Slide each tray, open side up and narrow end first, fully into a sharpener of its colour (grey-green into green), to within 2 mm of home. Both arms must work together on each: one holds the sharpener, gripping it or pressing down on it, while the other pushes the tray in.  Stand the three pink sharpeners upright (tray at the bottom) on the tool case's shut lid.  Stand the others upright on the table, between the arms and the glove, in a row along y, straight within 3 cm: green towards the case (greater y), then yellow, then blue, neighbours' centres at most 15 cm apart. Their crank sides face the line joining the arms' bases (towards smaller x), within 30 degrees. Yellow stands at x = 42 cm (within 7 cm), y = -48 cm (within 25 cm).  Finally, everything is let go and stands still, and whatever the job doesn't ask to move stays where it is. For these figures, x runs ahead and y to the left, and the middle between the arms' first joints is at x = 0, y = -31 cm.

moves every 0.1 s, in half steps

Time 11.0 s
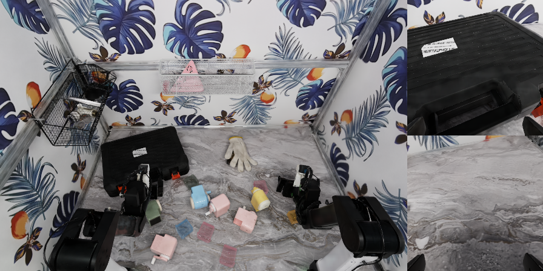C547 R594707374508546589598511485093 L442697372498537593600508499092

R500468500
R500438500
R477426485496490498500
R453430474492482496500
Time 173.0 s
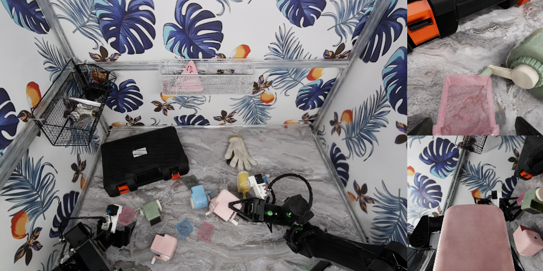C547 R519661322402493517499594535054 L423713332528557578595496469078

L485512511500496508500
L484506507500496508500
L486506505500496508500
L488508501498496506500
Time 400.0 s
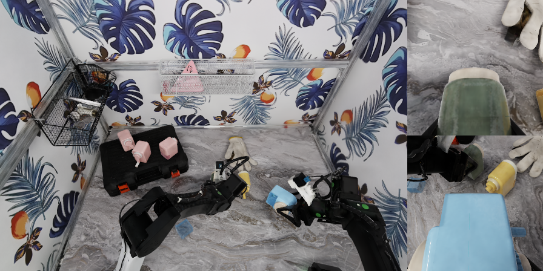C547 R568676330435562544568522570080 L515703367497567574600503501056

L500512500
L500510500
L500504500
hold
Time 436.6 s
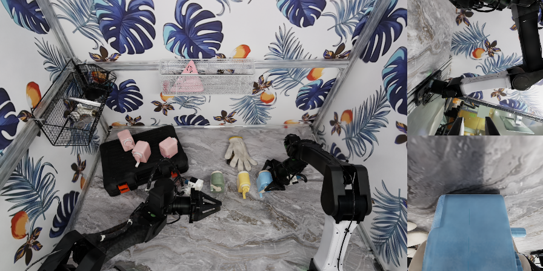C547 R564705370442582498502499400080 L513669326599512503512403523021

R500504496
R500504496
R500504496
R500504496
R502504496
R502504496
R502504496
R500502496
R502502498
R502502498
R502508498
R502512498
R500516498
R500518498
R502518498
R502518498
R502518498
R500518498
R502518498
R502518498
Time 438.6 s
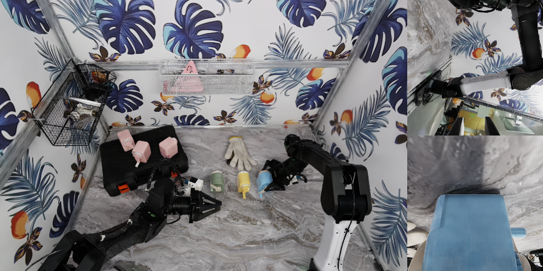C547 R564705369442581498502499400080 L513669326599513503512403523021

R502516498
R502516498
R502516498
R502516498
R504516498
R504516498
R502516498
R502510498
R502502498
R502500498498500498508
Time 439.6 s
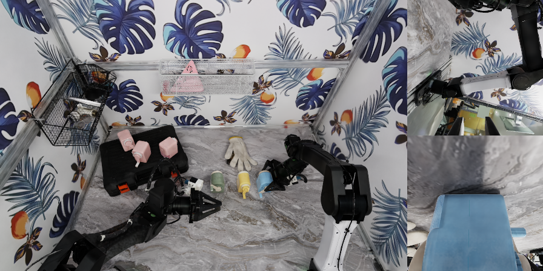C547 R564705369441581498502499400080 L513669326599513503512403523021

R502498498
R502496496498500498514
R502494496
R500488500
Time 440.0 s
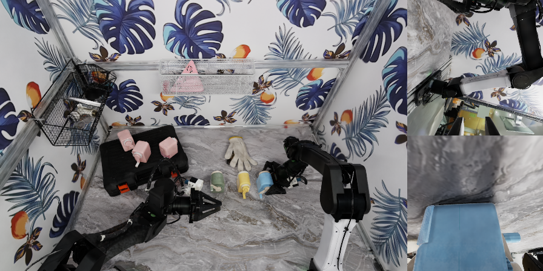C547 R564707368442581494502495400092 L513669326599513503512403523021

R500476510508500498495
R499472514512500499500
R497470516512500501504
R497468518512500501505
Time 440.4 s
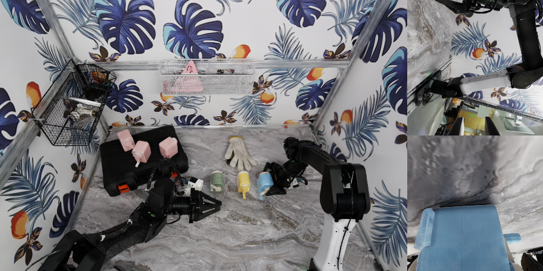C547 R564707366443582492502492400090 L513669326599513503512403523021

R497468518512500501500
R511438521514500501500
R525410523516500501500
R539372526516500501500
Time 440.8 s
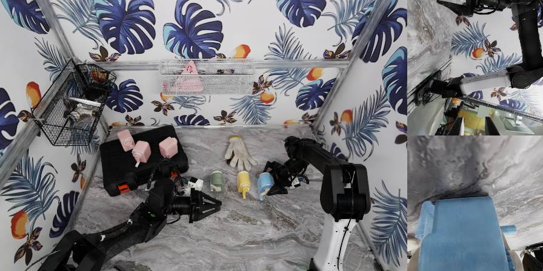C547 R566704366443581491502490400092 L513669326599513503512403523021

R547348524518500501500
R545334516518498501500
R538332504514496501500
R522374493512496501500
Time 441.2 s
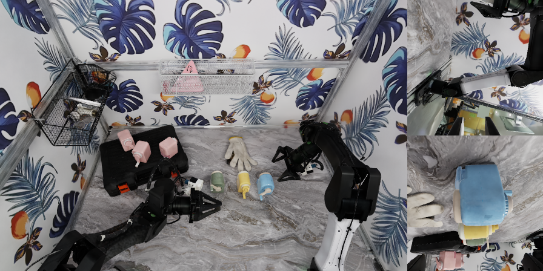C547 R573683371443582496500496400092 L513669326599512503512403523021

R509422488508496500500
R501464484
R498470496508496498500
R500472506514496499500
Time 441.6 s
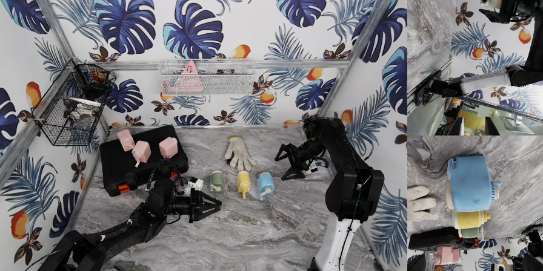C547 R574679368442581492501492400092 L513669326599512503512403523021

R502472510516498499500
R501472512516498499500
R501472512514498499500
R500474510514498499500
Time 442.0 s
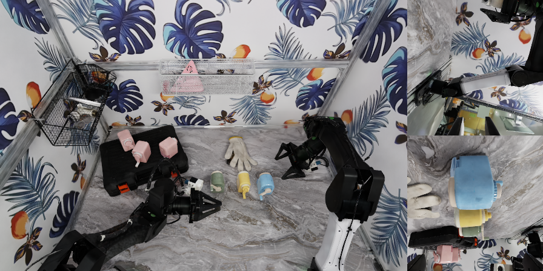C547 R574678369443582494502495400092 L513669326599512503512403523021

R500480506510500500500
R500488502
R500496502
hold
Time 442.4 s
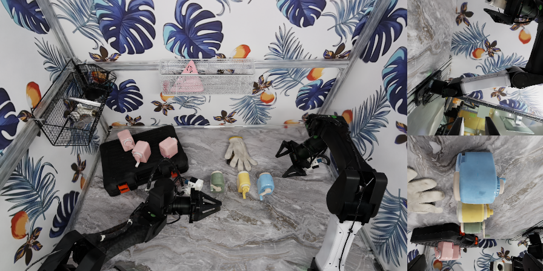C547 R574676369443582497503498400092 L513669326599512503512403523021

hold
hold
hold
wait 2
R496508494506492492500
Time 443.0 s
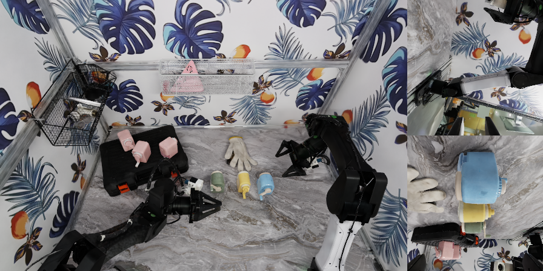C547 R574676370443582498503499400092 L513669326599512503512403523021

R494512490515482483500
R497514488523474475500
R496512492532468469500
R498514494534466466500
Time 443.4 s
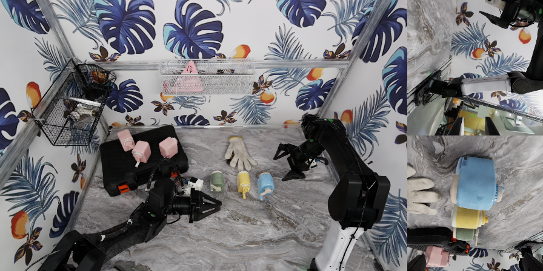C547 R572678366450587499514507401092 L513669326599512503512403523021

R502518498534468466500
R504520500534468464495
R506520502534468464495
R506518504536468464500
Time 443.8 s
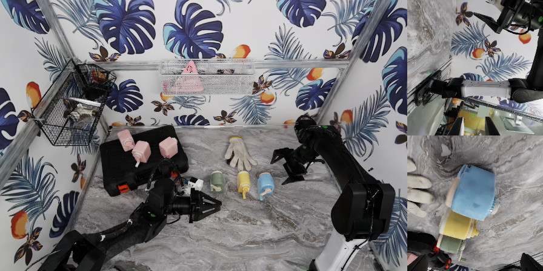C547 R571680364461592504530517406088 L513669326599512503512403523021

R506516508538468464500
R506516508538468464500
R505514512538468464500
R505512514538468464500
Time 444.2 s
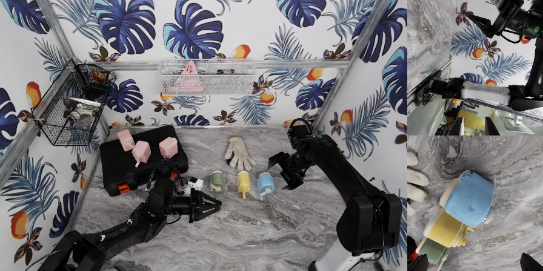C547 R570683360475596513550525417088 L513669326599512503512403523021

R505512514538468464500
R505510514540468464500
R505510516540468464500
R505506518540468464495
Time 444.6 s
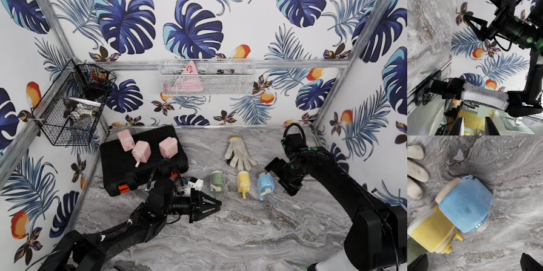C547 R569686357485596524567527431087 L513669326599512503512403523021

R505504522542470464495
R505504522542470464500
R503504520542470464500
R503500522542470464500
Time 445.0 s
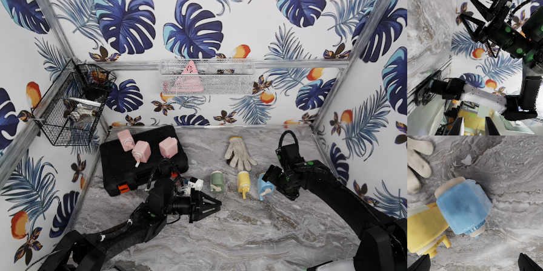C547 R568690355494593536582525448083 L513669326599512503512403523021

R501498524544470466500
R501496526544470466500
R499494526544470466500
R497492526546472466500
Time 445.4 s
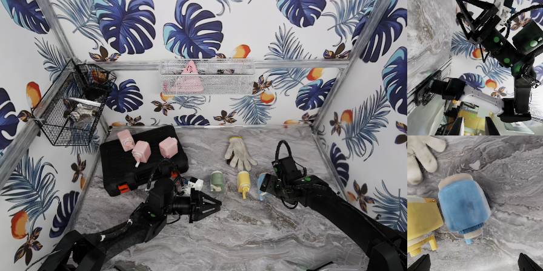C547 R567693353499587549592519467083 L513669326599512503512403523021

R497490526546472466500
R497488524546472468500
R497486526543474470500
R497480528537482478500
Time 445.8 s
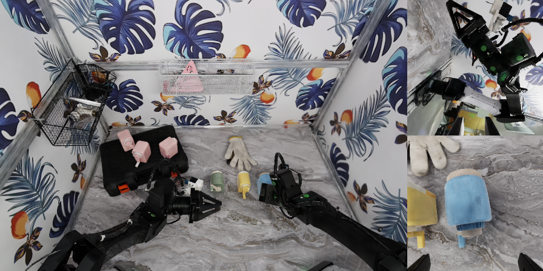C547 R567696351502579561598509485083 L513669326599512503512403523021

R495480528537482478500
R495480526539480478500
R495482522535484480500
R497476524529490487500
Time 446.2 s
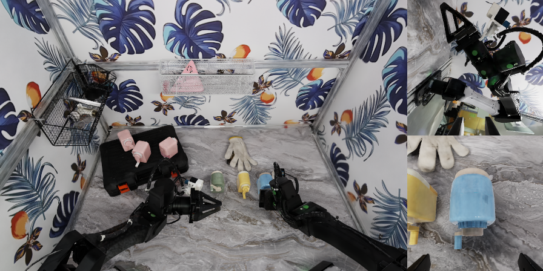C547 R567697351502573569600501497083 L513669326599512503512403523021

R495470530522498493500
R497472526518502497500
R499478522514502499500
R499480520514504499500
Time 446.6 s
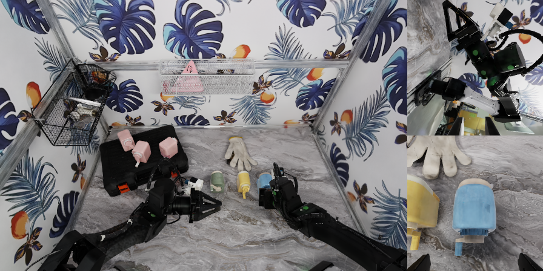C547 R566696353502569572600499499083 L513669326599512503512403523021

R499484516512504501500
R500490510508502500500
R500496506
hold
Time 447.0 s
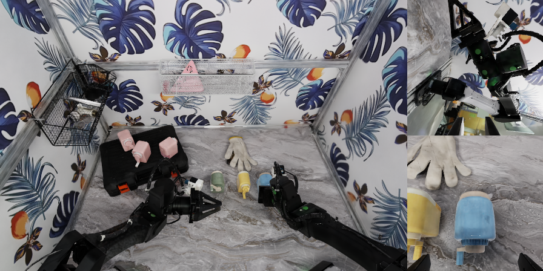C547 R566693355502565576600499498083 L513669326599512503512403523021

R500504498
R500506498
R500506498
R500506498
R500506498
R500506498
R500504498
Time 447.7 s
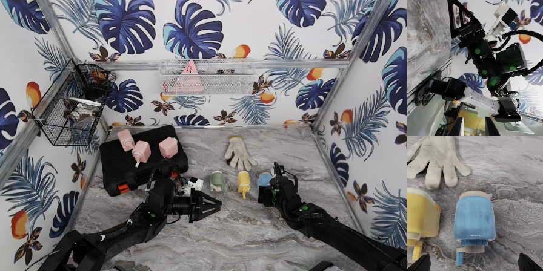C547 R566693355503565576600499498083 L513669326599512503512403523021

hold
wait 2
R499522514
R499538528
R499540530
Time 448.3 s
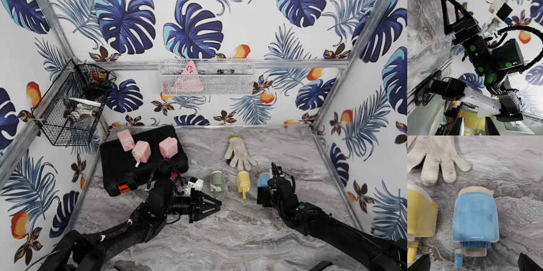C547 R566699356504568574600497498083 L513669326599512503512403523021

R498526534
R494508538508498506500
R494506538508498506500
R494506534506498504500
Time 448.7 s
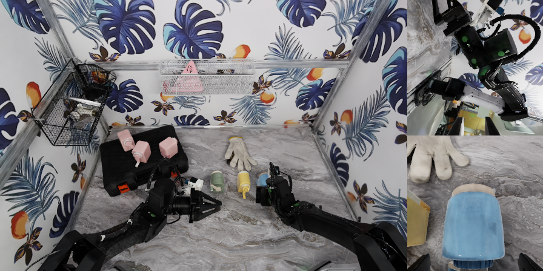C547 R566703359504568573600497498083 L513669326599512503512403523021

R495502530506498504500
R493498528508498504500
R495496528508498504500
R495496528508500504500
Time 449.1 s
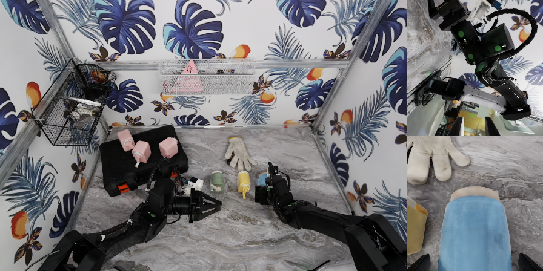C547 R566706362503568573600497498083 L513669326599512503512403523021

R497498526506500504500
R495494522506500504500
R495488520506500504500
R495484518506498504500
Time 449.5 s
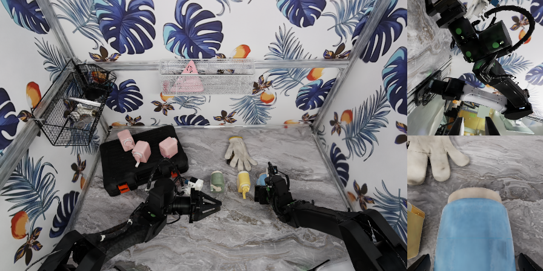C547 R566708363503568573600498498083 L513669326599512503512403523021

R495484516506498504500
R495484516506500502500
R495486516
R495486514
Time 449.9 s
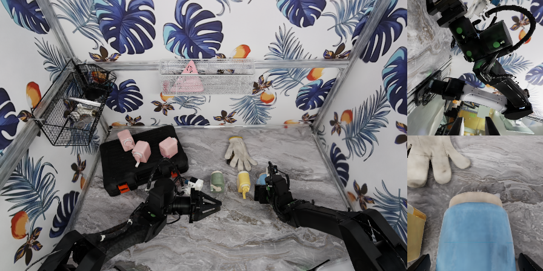C547 R566707364503567574600498498083 L513669326599512503512403523021

R497488512
R500492508
R500496502
hold
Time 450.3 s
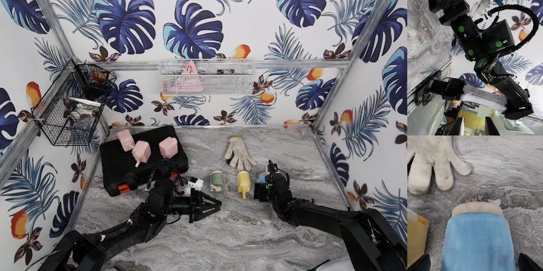C547 R566706365502566575600499498083 L513669326599512503512403523021

hold
hold
R500500500500500500483
R500502500498500500483
R500500500498500500491
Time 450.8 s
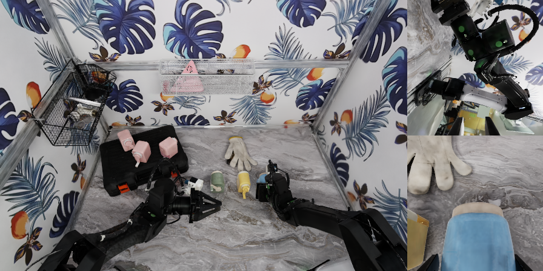C547 R565706365502566575600499498067 L513669326599512503512403523021

hold
R502504496
R502506494
R502506494498500500494
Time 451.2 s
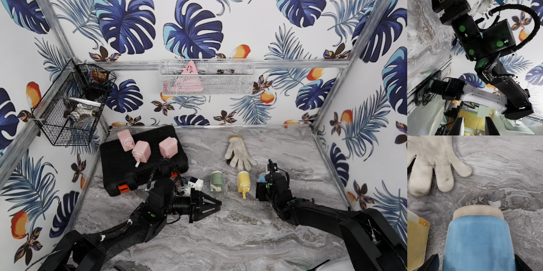C547 R565705365502566575600499498066 L513669326599512503512403523021

R502506496498500500494
R502504496
R500504496
R500504498
hold
R500502498500500500495
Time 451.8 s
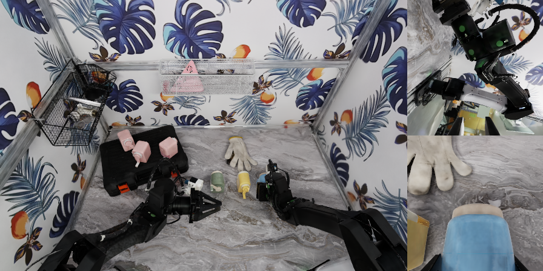C547 R566706365502566575600499498061 L513669326599512503512403523021

R500502498500500500495
hold
hold
hold
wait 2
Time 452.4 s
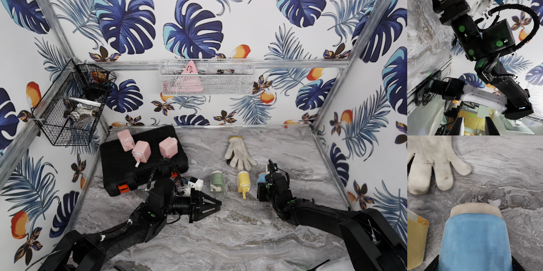C547 R566706365502566575600499498057 L513669326599512503512403523021

hold
hold
hold
hold
R500500500500500500460
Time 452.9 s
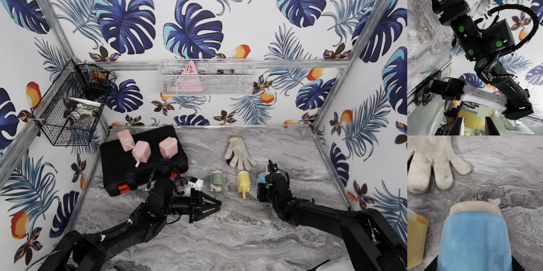C547 R566706365502566575600499498057 L513669326599512503512403523021

R500500500500500500460
R500500500500500500460
R500500500500500500460
R500498500500500500460
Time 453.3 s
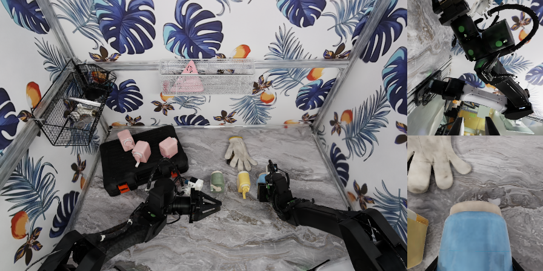C547 R566706365502566575600499498056 L513669326599512503512403523021

R500498500
R500500500
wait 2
R500470500 L500502498512504503500
R500440502 L498506498524508505500
R500428502 L498506498528510505500
R494404508506496500490 L498506498530512507500
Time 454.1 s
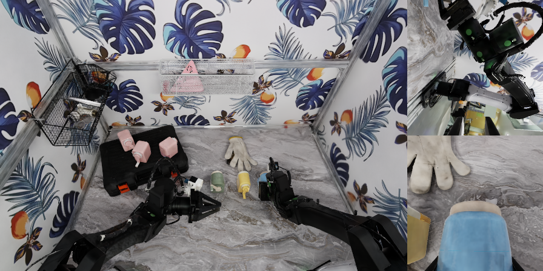C547 R566701364503568574600498498056 L512671326599514502514402514021

R492396508506492500490 L500502498532514506500
R490392504504490498490 L500500496536514508500
R492414504502492498490 L500502496528512505500
R480418497502478496490 L500504496532514508500
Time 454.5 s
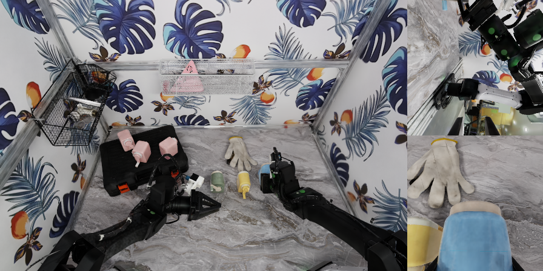C547 R565688365500566575600498502056 L512671326599517500517401499021

R473420487502464492490 L500504496538516508500
R475432489502468494490 L500500498532514506500
R466430490508462496490 L498504496536516508500
R461440488508456496490 L498508494542518510500
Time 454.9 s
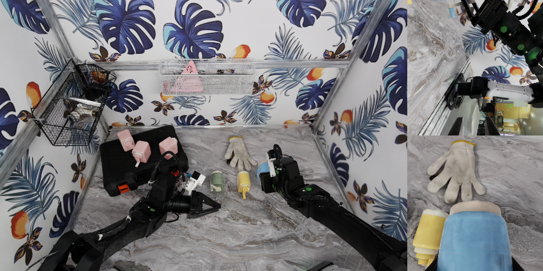C547 R561682362490568573598495518056 L512672326598521497520404482021

R455454480508448498490 L498508494548520510500
R451456478510442502490 L498508494552522510500
R451462476510442504490 L496510492552522510500
R451474470510440506490 L496512492551524512500
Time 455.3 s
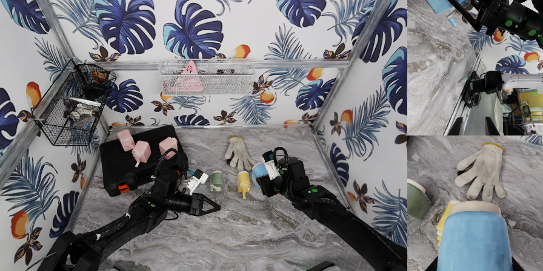C547 R556679359473567569591494542056 L512672326596527495522412457021

R450484462506438508490 L494512492551524512500
R450490456504438508490 L494512494553522513500
R450484454504436510490 L494516494551522512500
R450480450503436512490 L494518494551520512500
